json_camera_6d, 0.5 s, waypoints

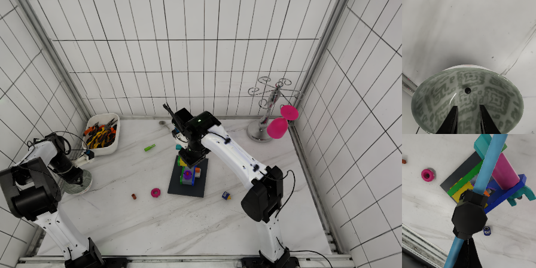R -30 102 800, -13 53 84, 75 -50 43, 0. L -532 201 925, 1 65 76, 84 40 -36, 24. Camera 893, -1 -65 -76
{"right": {"position": [-0.030, 0.102, 0.800], "rotation": [-0.649, -0.685, 0.331, 0.750, -0.504, 0.427], "gripper": 0.000}, "left": {"position": [-0.532, 0.201, 0.925], "rotation": [0.537, -0.644, 0.545, 0.844, 0.401, -0.356], "gripper": 0.024}}

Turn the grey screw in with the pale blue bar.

{"right": {"position": [-0.036, 0.115, 0.796], "rotation": [-0.676, -0.648, 0.352, 0.730, -0.522, 0.440], "gripper": 0.000}, "left": {"position": [-0.532, 0.201, 0.925], "rotation": [0.537, -0.643, 0.546, 0.844, 0.401, -0.357], "gripper": 0.024}}
